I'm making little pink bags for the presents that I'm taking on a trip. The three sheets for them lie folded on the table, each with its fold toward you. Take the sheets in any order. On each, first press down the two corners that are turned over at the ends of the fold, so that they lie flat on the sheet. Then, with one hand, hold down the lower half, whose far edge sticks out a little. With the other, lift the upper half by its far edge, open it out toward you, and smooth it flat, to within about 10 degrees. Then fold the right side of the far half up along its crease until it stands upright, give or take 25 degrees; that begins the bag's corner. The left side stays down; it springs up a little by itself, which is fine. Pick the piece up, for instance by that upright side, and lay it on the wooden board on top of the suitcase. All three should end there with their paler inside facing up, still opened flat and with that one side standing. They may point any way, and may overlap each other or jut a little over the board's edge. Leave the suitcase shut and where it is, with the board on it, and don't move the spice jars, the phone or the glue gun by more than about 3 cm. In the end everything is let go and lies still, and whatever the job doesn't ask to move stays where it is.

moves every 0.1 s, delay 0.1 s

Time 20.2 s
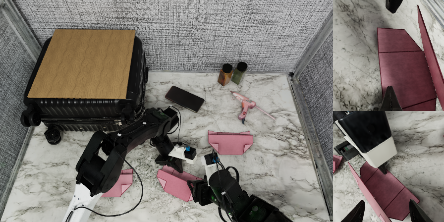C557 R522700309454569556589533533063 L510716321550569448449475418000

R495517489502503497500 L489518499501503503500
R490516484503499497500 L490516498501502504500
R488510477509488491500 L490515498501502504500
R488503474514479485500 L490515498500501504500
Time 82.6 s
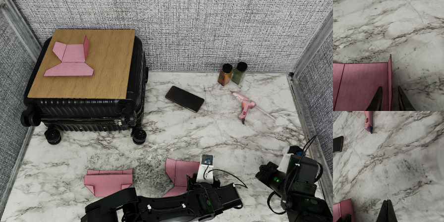C557 R577697320489575566580546462000 L526713320503565576600505492023

L504500501525501494500
L508492505521500493500
L507492506516500494500
L505492506510500496487
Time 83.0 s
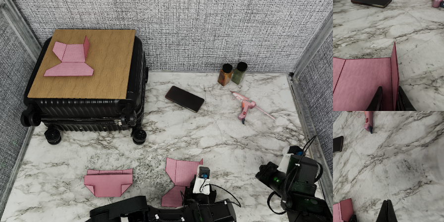C557 R577697320489575566580546462000 L526716318506549587600504492023

L503493504506500498487
L502495503503500500492
L500498502
hold
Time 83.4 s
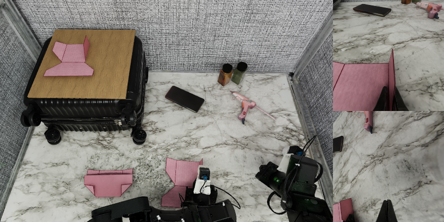C557 R577697320489575566580546462000 L527715319507543590600501492010

hold
L500500500500501501490
L500501499500501501490
hold
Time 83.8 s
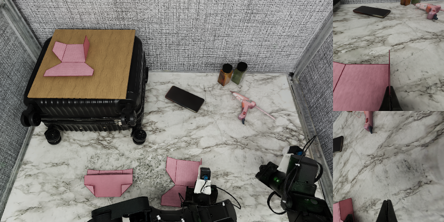C557 R577697320489575566580546462000 L527714319507542590600502492000

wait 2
L499499500
L499498500498500500500
L499491500495500501500
L499485500492500501500
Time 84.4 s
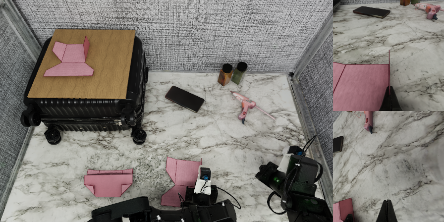C557 R577697320489575566580546462000 L527714319507542590600502491000

L498471499492501501500
L496458500493501499500
L489439502495500496500
L483426504497500495500
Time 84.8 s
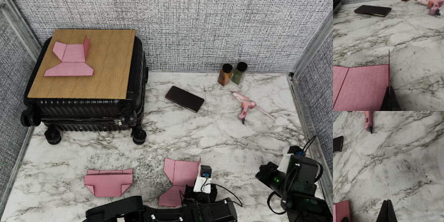C557 R577697320489575566580546462000 L525708319505547588599507491000

L470421505498500495500
L458425504498500497500
L466437502
L481445500497501501500
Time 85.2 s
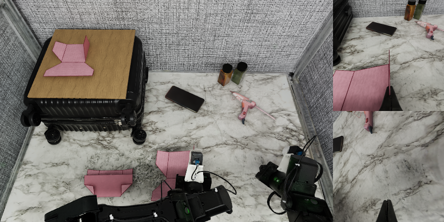C557 R577697320489575566580546462000 L517686321506546589600501492000

L494466498497502502500
L498479498497502501500
L497487497497502500500
L499487498498502498500
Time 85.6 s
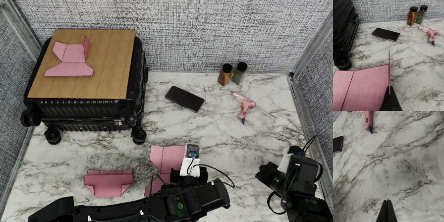C557 R577697320489575566580546462000 L514678321505547588600504492000

L501485499499501497500
L501484499499501496500
L501485500499501496500
L501488500500500496500
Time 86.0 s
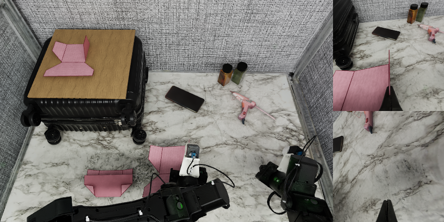C557 R577697320489575566580546462000 L513677320505548587600505491000

L501493501
hold
L500503501
L500503500
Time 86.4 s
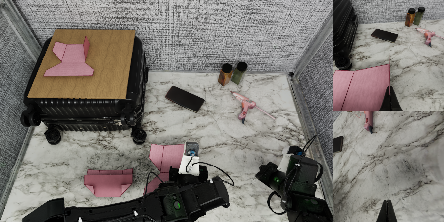C557 R577697320489575566580546462000 L514674320507548587600502491000

L500503500
L500503500
L500502500
L500503500
L500503500
L500502500
L500502500
L496491502
L492480503
L483458507
L476438510500499500500
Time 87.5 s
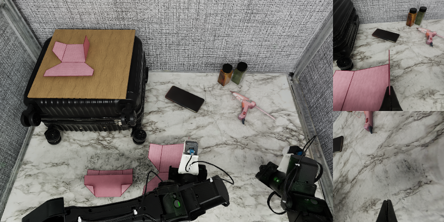C557 R577697320489575566580546462000 L513673321506549587600503492000

L470424514
L466422515
L462434519499501503500
L461444523498502506500
